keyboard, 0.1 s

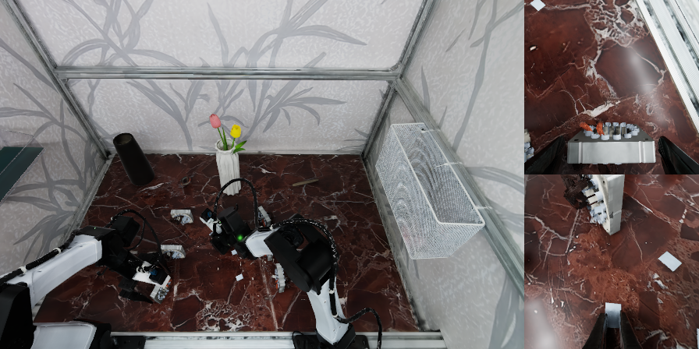R -160 853 442, -62 67 42, 56 0 83, 14. L -298 807 257, 51 84 -19, -34 0 -94, 86. Camera 867, 1 76 64, 100 -1 0

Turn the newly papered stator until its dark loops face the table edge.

R> r12 x1 L> x41
